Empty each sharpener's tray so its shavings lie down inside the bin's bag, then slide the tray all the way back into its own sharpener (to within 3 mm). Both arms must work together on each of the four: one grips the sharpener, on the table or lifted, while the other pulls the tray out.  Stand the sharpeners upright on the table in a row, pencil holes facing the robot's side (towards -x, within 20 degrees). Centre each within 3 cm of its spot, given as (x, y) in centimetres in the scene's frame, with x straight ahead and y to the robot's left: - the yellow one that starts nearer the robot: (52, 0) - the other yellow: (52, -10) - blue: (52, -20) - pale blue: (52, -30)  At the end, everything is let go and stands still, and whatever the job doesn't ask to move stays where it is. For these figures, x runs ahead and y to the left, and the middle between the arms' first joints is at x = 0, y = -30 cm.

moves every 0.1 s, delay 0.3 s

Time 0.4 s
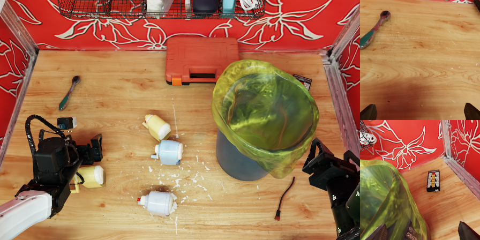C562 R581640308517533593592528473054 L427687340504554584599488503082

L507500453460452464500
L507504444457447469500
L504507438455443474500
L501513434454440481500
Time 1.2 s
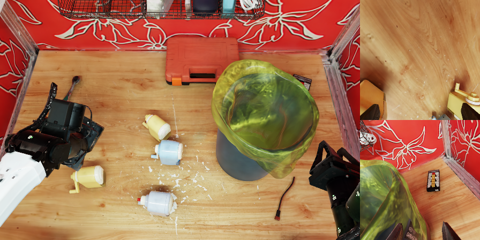C562 R581640308517533593592528473040 L436677324496594535539470587082

L496510468483477501500
L496504478490488502500
L497502484493493502500
L497502485493496502500
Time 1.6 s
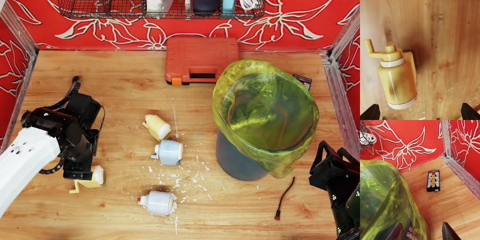C562 R581640308517533593592528473040 L436681314490599506499493600082

L497502486494498502500
L497502487494499502500
L497502487494500502500
L498502488494500502500
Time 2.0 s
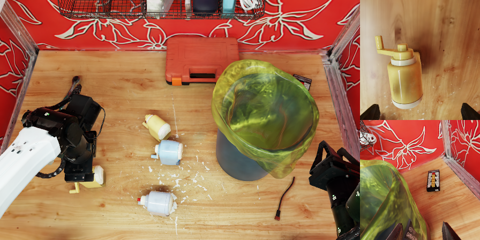C562 R581640308517533593592528473040 L435681313490599505493494600082

L498502491495500501500
L499502494497500501500
L499501497
hold
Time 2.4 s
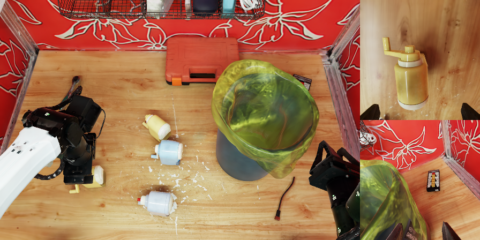C562 R581640308517533593592528473040 L435681311489599501493498600082

hold
hold
hold
L499508500
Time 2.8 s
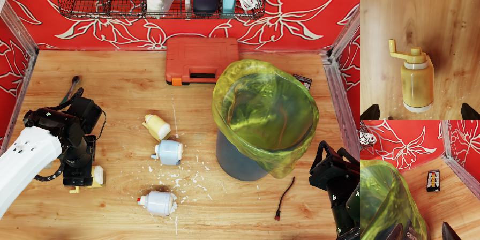C562 R581640308517533593592528473040 L435682310488599499493500600082

L497517498501498500500
L496527499
L497530504503498499500
L498528510505498499500
L499525513505499498500
L499519514505499498500
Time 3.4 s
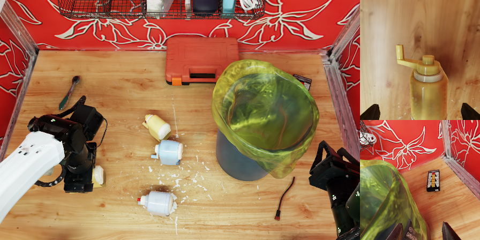C562 R581640308517533593592528473040 L433689306487599495492504600082

L499514513505499498500
L499507512505499499500
L500504509504500499500
L499501508503500499500
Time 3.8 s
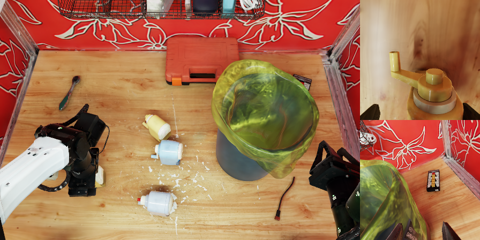C562 R581640308517533593592528473040 L433696307487599496491503600082

L499501507
L498501506
L498501506
L499500505
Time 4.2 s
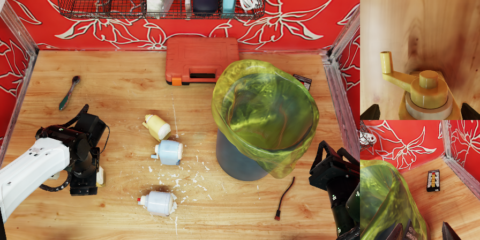C562 R581640308517533593592528473040 L433697307488599498491501600082

L500500503
hold
hold
hold
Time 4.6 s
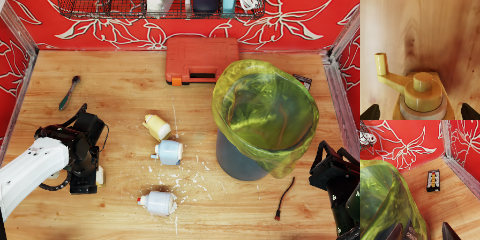C562 R581640308517533593592528473040 L433697309488599499491500600082

hold
L500500500500500500460
L500500500500500500460
L500500500500500500460
L500500500500500500460
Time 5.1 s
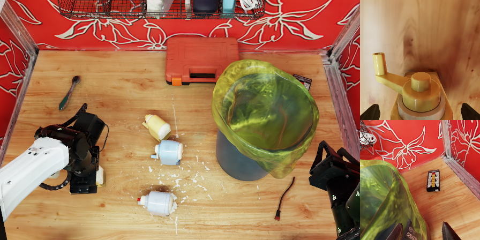C562 R581640308517533593592528473040 L433697309488599500492499600063

L500500500500500500460
L500500500500500500460
R498470496509503518535 L500496500
R496441492518506536535 L500492500
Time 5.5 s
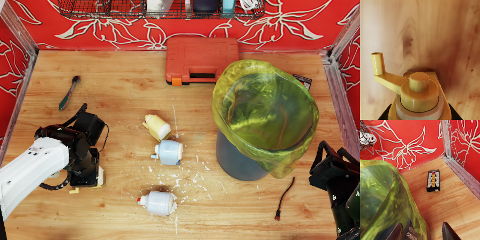C562 R581640308517533593592528473040 L433697309488599500492499600047

R488424490520503543519 L500481500
R481422491520499542500 L500470500
R470444495511491535500 L509456508501504493490
R464462499503486528500 L517446513502509486490
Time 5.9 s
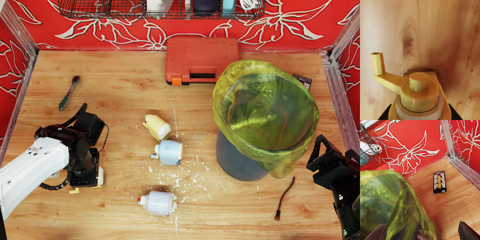C562 R580627307514525596583550475075 L433697309488599499492500600047

R456476502497480519500 L528438519503517477490
R454482503495478512500 L536434521505524471490
R449491503494476504500 L544433522507531466490
R446496504493474498500 L549435522508535463490
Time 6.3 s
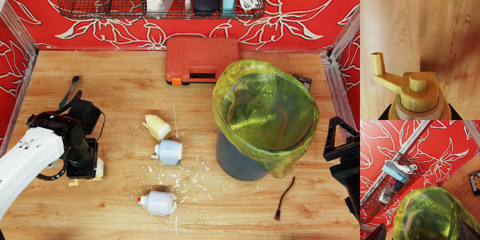C562 R570610306496517599567574491075 L437684315499600501497499600047

R443502505494473491500 L551440522511537463490
R443504506496473485500 L551442522514538462490
R440509505499472478500 L546447517515534466490
R440511505502472474500 L541451515516530469490
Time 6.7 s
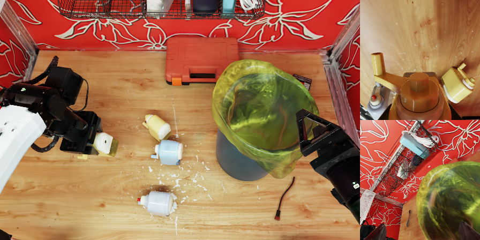C562 R552609309469525592567574503075 L448664325532595506523486596047

R440514505506472471500 L530464507512520477490
R442515506509473469500 L520475501508512484490
R443518507513474468500 L512483498505507490490
R445516508516474468500 L509485500504504493490
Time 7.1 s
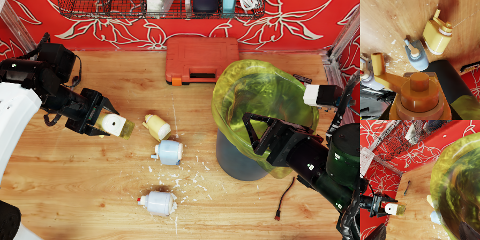C562 R530616312448539576578558523075 L459653331558581503542467584047

R446516509520475468500 L507487501503503494490
R446515511522475469500 L507487502503502495490
R447515511524476471500 L506489502503501495490
R449514512525477473500 L504493501502500497490
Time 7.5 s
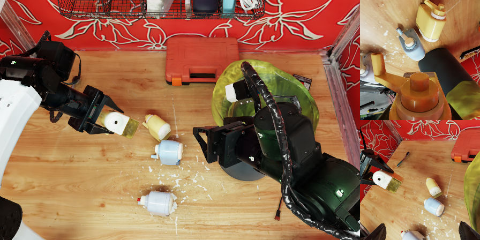C562 R510627314442555561581529551075 L460652330562578501545464582046

R452512513525479475500 L502496500
R454510514525481477500 L501497501
R459508514524483481500 L500498501
R462507513522485483500 L500498501
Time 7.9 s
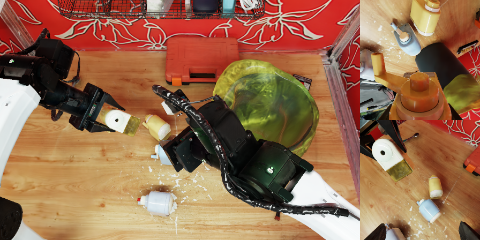C562 R492639316445563554567495574075 L462649331565576501544461581046

R469503513520488487500 L500498501
R472499512517490490500
R482495511513494495500
R488491511509497498500
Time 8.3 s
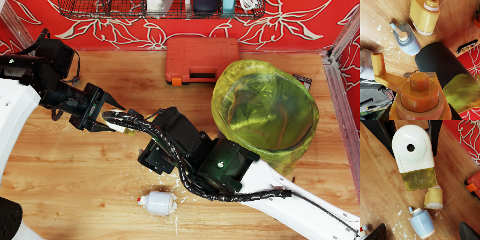C562 R480647318449566555549470582075 L462649331565576502544460581046

R493489508507499501500
R494488507505500502500
R495489506504500502500
R496490505504501502500
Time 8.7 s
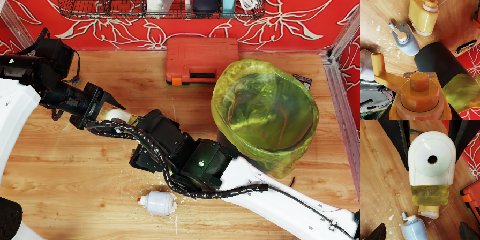C562 R476648320449565557541461582075 L462649331565576502544460581046

R496491505503501502500
R496491505503501502500
R497492504
R498495502
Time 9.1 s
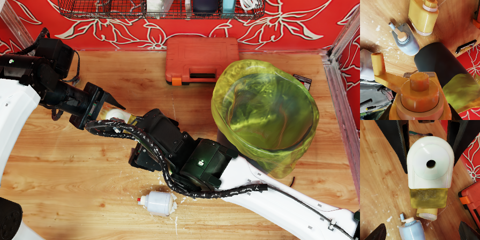C562 R476648320449564558541460582075 L462649331565576502544460581046

R499498501
hold
hold
hold
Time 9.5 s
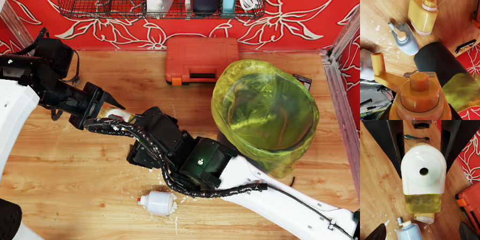C562 R475646322448562559543458580075 L462649331565576503544460580046

R496502503500498501500
R493503507500497502500
R490506510500497502500
R489508511500497502500
R491507511
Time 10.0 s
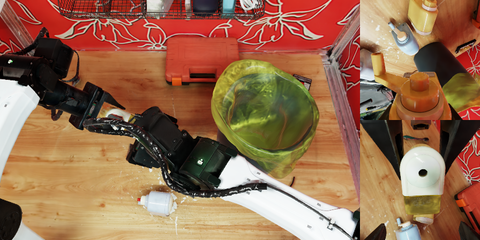C562 R474646322448561560542458580075 L462649331565576503544460580046

R493506510
R495503508
R496501506
R498499505
